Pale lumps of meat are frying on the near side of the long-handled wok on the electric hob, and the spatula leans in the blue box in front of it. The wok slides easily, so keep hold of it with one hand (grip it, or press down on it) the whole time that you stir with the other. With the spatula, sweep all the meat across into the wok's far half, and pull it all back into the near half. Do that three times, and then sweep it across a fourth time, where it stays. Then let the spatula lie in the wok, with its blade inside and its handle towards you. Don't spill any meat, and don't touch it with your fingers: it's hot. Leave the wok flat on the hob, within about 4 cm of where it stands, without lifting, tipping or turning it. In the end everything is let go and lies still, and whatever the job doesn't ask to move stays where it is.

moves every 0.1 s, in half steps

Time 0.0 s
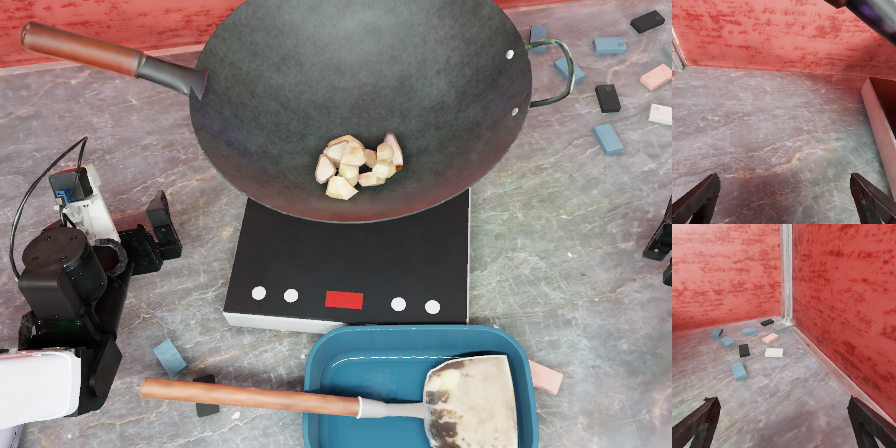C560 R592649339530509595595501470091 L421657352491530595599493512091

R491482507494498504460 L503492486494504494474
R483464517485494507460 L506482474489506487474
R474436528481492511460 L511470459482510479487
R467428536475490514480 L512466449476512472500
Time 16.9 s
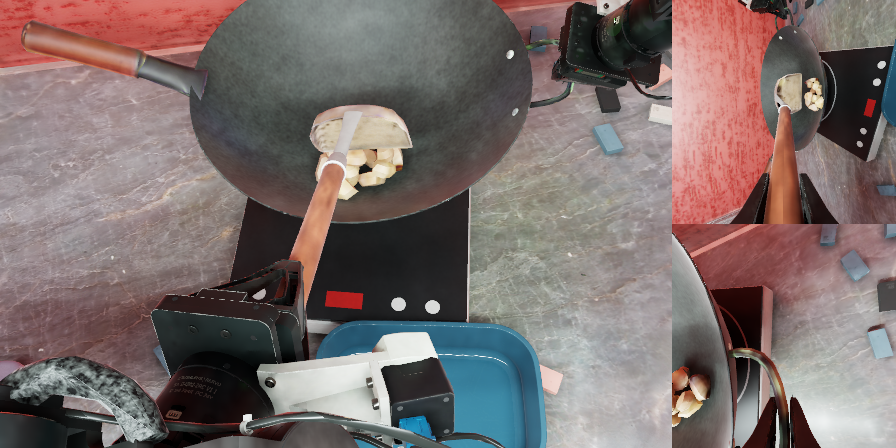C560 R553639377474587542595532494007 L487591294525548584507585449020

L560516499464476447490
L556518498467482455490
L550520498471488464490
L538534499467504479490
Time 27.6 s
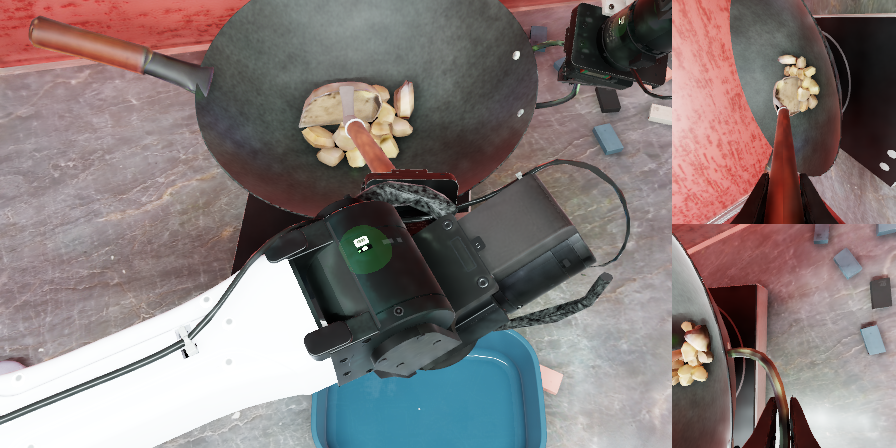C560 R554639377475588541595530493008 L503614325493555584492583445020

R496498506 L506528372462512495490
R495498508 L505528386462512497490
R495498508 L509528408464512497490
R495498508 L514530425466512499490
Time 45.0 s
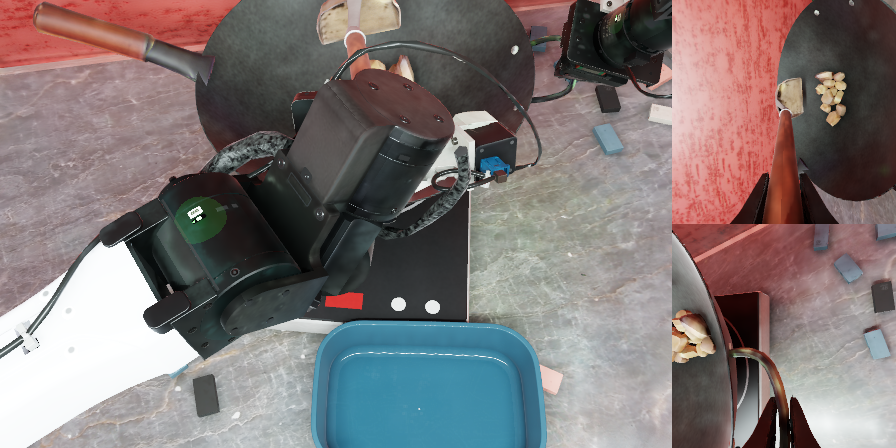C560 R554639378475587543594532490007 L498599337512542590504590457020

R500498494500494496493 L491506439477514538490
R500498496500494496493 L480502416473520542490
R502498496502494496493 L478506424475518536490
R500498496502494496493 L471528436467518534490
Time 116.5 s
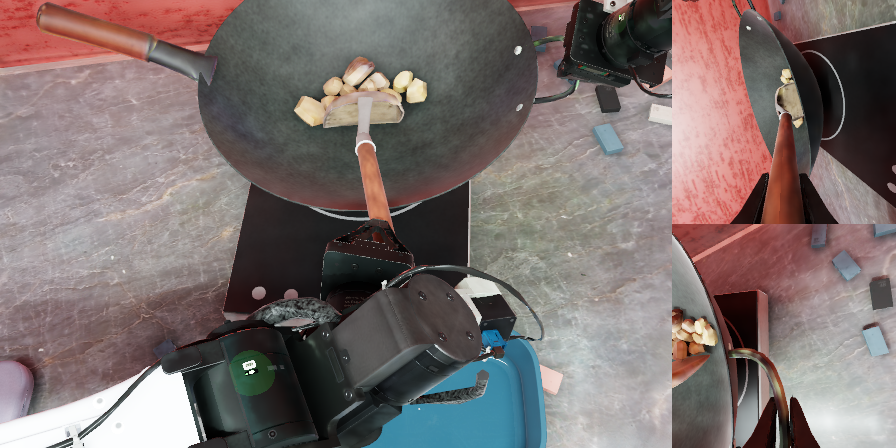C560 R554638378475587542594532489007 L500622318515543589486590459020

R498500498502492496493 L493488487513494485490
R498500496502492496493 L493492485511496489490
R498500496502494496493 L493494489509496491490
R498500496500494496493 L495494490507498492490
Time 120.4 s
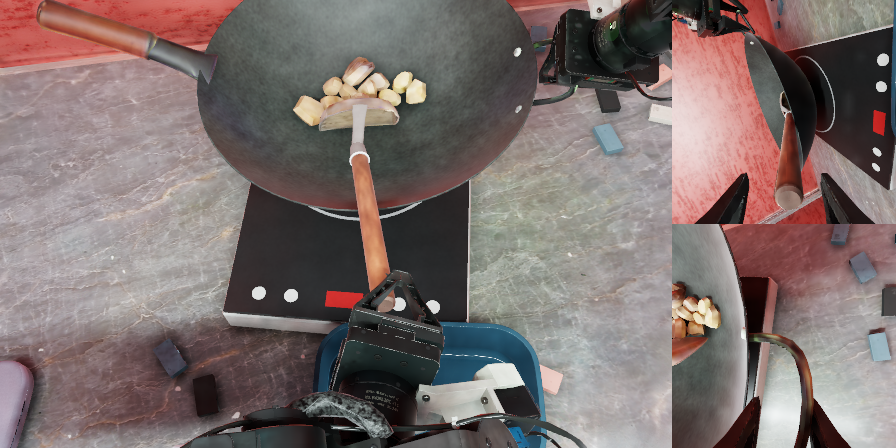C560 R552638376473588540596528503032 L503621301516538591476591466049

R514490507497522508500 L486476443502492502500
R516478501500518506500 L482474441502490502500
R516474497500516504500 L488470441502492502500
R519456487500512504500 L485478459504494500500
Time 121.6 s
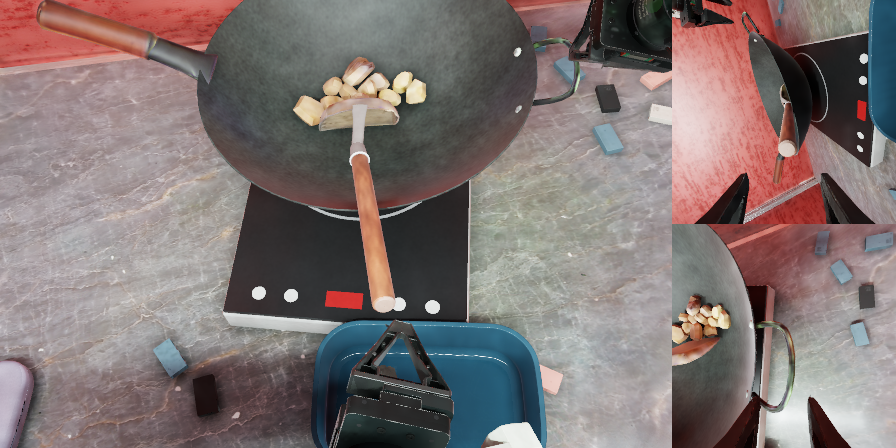C560 R557626372475587543595529497032 L502616290512538592477591465049

R507482484496506504500
R505478486498506504500
R505480488498504504500
R503484490498504504500
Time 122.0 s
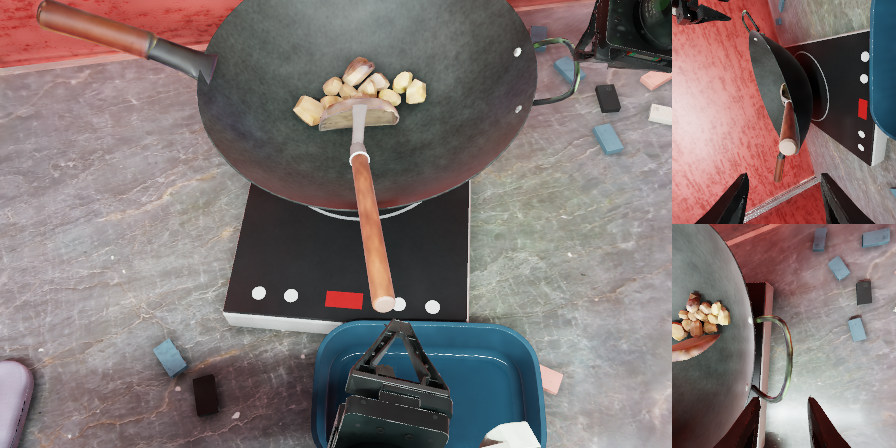C560 R557625371475587542596529496032 L502616290512538592477591466049

R503486492500504504500
R500492494498506504500
R500492494498506504500
R500494496498506504500
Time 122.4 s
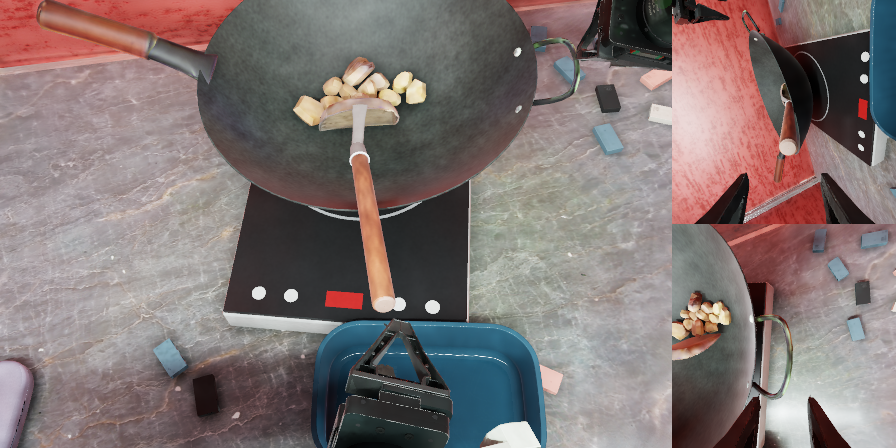C560 R557624370475587542596529496032 L502616290512538592477591466049

R500494496498504504500
R500492498
R500494500
hold
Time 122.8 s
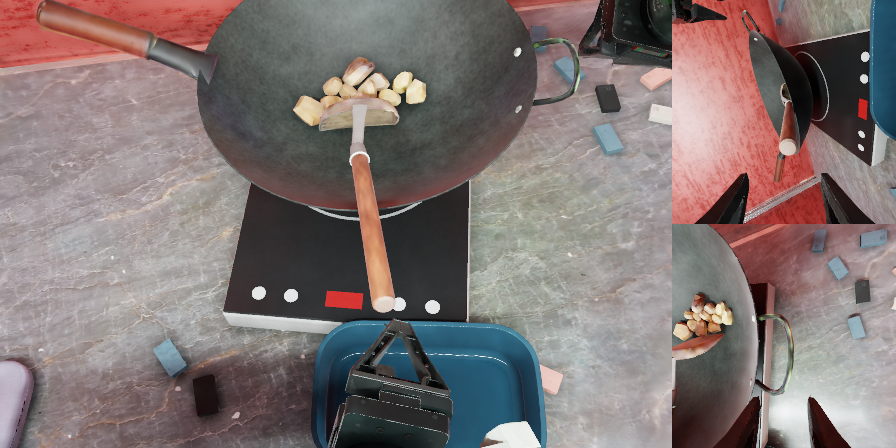C560 R557623370474587542595530495032 L502616290512538592477591466049

R500504502
R500506502
R500506502
R500506502
R500506502
R500506502
R502506502
R500506502
R500506502
R500506502
R500506502
R500506502
R500506502
R500506502
R500506502
R500506502
R500506502
R500506502
R500504502
R500504502
R500504502
hold
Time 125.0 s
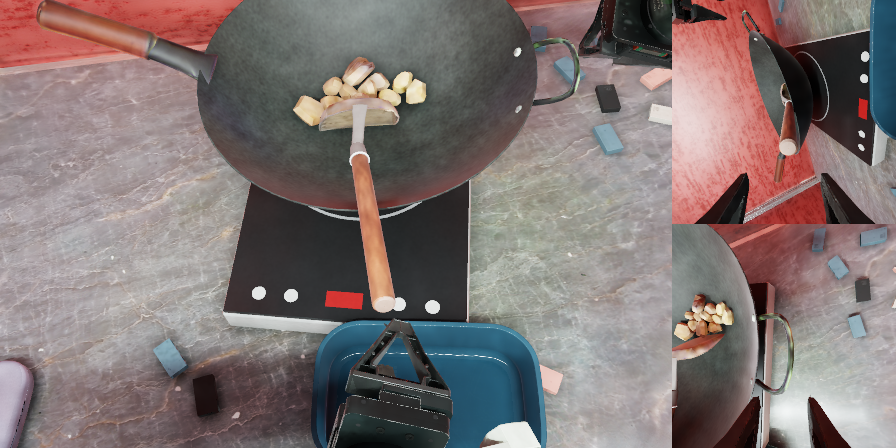C560 R557623370474587542595531494032 L502616290512538592477591466049

hold
hold
hold
hold
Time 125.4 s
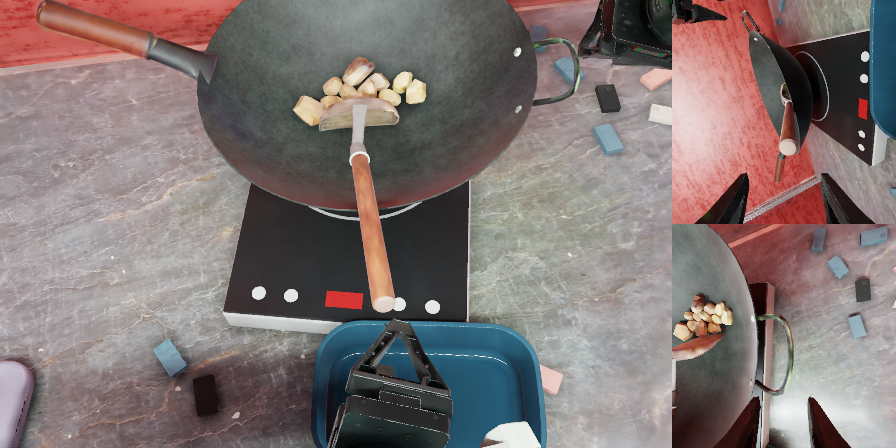C560 R557623370474587542595531494032 L502616290512538592477591466049

done
